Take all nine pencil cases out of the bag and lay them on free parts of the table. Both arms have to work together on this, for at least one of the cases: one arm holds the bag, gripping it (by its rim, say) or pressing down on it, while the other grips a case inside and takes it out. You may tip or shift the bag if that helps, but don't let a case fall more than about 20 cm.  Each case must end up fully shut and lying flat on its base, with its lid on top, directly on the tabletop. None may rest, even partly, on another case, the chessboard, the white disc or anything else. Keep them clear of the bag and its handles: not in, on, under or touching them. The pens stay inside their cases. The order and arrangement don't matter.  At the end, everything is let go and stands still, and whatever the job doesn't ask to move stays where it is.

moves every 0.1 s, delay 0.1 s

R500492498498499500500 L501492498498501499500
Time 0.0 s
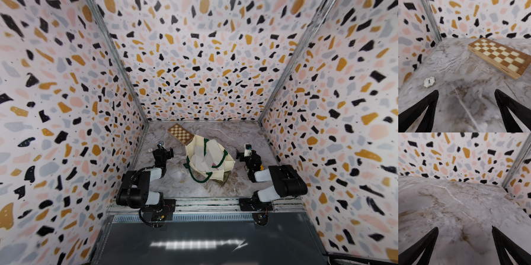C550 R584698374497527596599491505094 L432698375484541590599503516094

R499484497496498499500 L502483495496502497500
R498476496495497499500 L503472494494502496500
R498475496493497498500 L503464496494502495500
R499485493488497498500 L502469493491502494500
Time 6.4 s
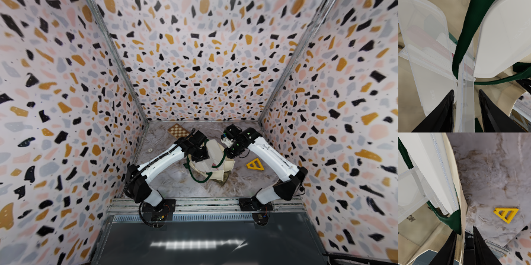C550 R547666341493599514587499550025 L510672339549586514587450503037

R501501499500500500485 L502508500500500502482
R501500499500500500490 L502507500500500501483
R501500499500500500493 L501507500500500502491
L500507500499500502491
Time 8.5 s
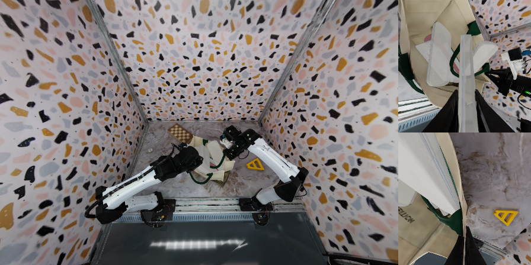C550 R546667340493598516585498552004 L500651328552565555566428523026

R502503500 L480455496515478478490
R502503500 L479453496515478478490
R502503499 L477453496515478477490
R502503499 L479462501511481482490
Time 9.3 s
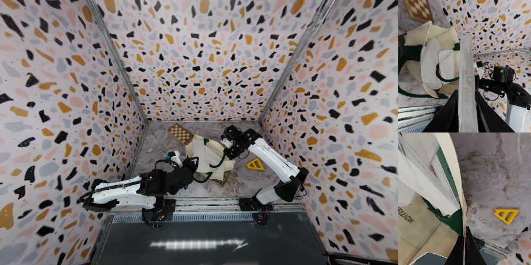C550 R546667341493598516587498550004 L495636320548536580537409518026

R501502499 L480474503506488488490
R501502498 L481476503506489489490
R500502498 L483477500505491489490
R500503498 L483477500505491490490
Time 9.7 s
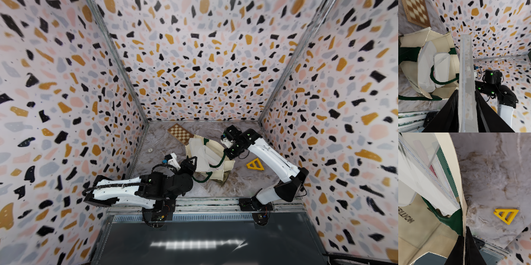C550 R546667341493598516587498550004 L493632319544527586529405516026

R500502499 L483478501505491490490
R500502498 L483478501505491491490
R500502498 L483479501504492492490
R500502498 L484481502503494494490
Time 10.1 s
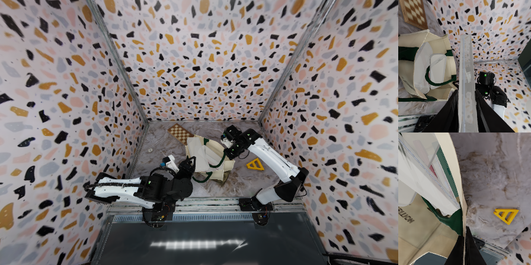C550 R546667341493598516587498550004 L491629318541521589521403513026

R501502498 L484483504502495495490
R500502499 L486486504502496496490
R500502498 L487487504501497497490
R500502498 L488488503501497497490
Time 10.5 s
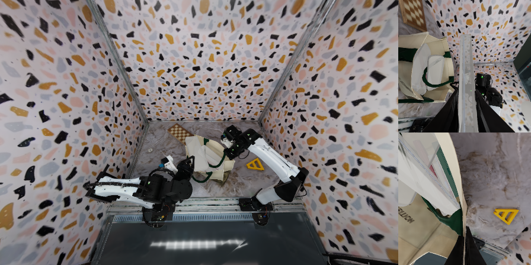C550 R546667341493598516587498550004 L490628318539519590518402512026

R500502498 L489488503501498497490
R501502499 L491490503
R501502498 L494494502
R500502498 L495495501
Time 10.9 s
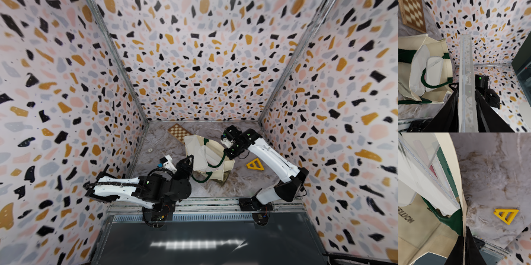C550 R546667341493598516587498550004 L489626318538517591516402512026

R500502498 L497497501
R500502498
R500502498
R500502498
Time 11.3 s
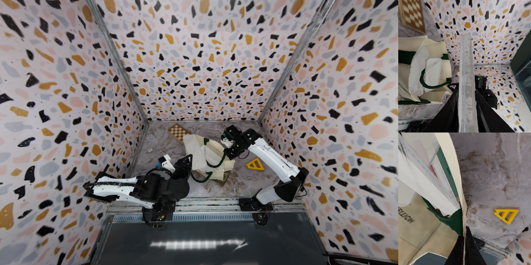C550 R546667341493598516587498550004 L488625318538517591516402512026

R500502498
R494502488498509499497 L500505511500498511490
R488502478498518499497 L499508523501496522490
R482502471498527499497 L497511532501495530490
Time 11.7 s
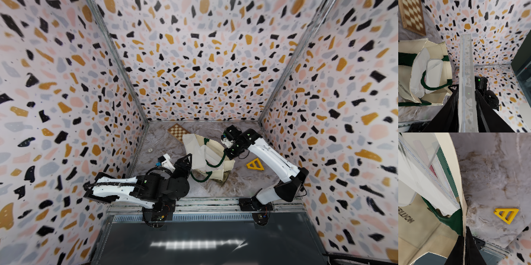C550 R546667340494598516588498547004 L486625320535517592519403511026

R477502466498531501497 L500515533499498535490
R475502468498534501497 L500519533497501538490
R473502472498537501497 L497518534495503538490
R470502477499538501497 L493518536493504538490
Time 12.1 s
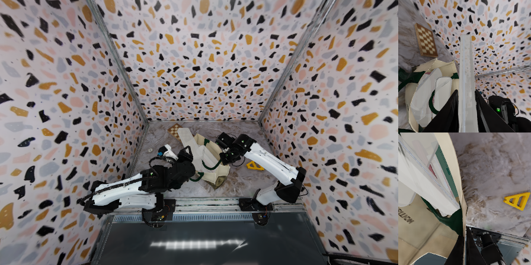C550 R539667331499598517597497525004 L483628333517526595549414515026

R467502481499538501497 L490518537491505538490
R466502486500538503497 L485518538489507537490
R464502489501538505497 L482520539487508536490
R463502493503538507497 L476522539485509535490
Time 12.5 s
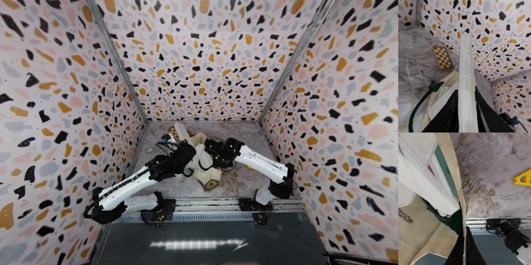C550 R529667324504599516600497495004 L476633347501538593576439524026

R459502495504537509497 L473521540484511534490
R467502499504528508497 L467522542483513534490
R474502502504519507497 L463523545482514533490
R479502504504511507497 L462524552483515532490
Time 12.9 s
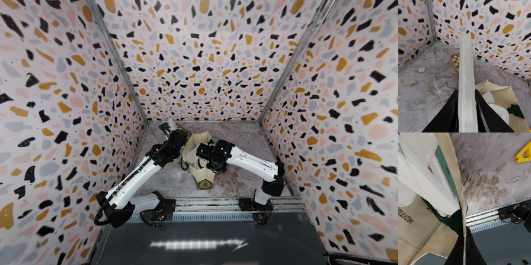C550 R523667321508599515595497468004 L461640361485551585592474531026

R480502505504507507497 L463524559485516531490
R480503506504504507497 L467524566488517530490
R480503506504503507497 L469522570492517529490
R480503506504503507497 L471520575496516528490
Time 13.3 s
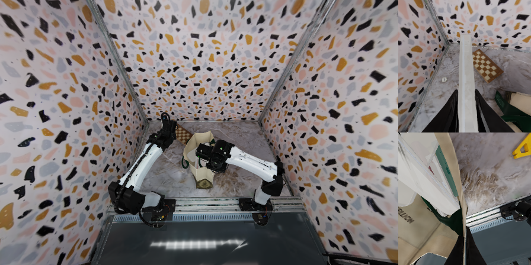C550 R523667321509599515593497463004 L444651378472561574596513526026

R480503506504503507497 L471518578499514528490
R480503506504503507497 L470519579501513528490
R480503506504503507497 L469520579503511529490
R480503506504503507497 L463523573503509529490
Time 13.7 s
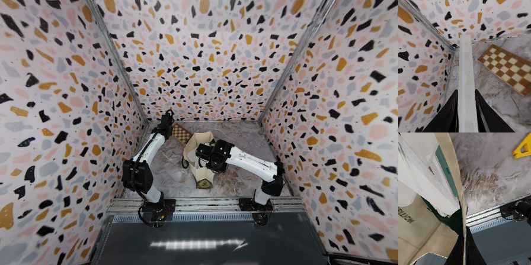C550 R523667321509599515593497463004 L433665399462560570589543511026

R480503506504503507497 L458525569504506530490
R480503506504503507497 L452528560503504530490
R480502506504503507497 L448531554502503531490
R480503506504503507497 L448534544501502529490
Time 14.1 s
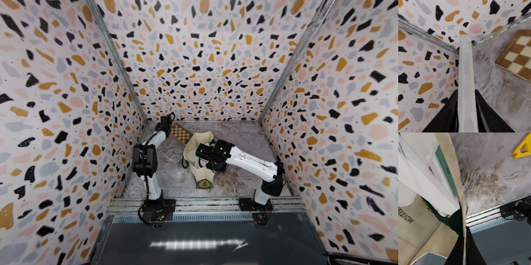C550 R523667321509599515593497463004 L419682416450553568573568501026

R480503506504503507497 L450538537501501528490
R480503506504503507497 L465533527503501520490
R480503506504503507497 L480530519506501513490
R480503506504503507497 L493526514508502507490
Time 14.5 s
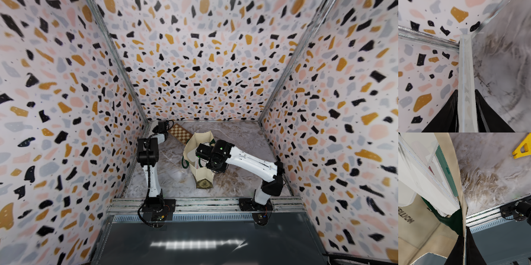C550 R523667321509599515593497463004 L404700424438545565554584493026

R480503506504503507497 L499528510509501503490
R480502506504503507497 L500528507508501501490
R480502506504503507497 L500526505507500500490
R480502506504503507527 L501517504505501499514
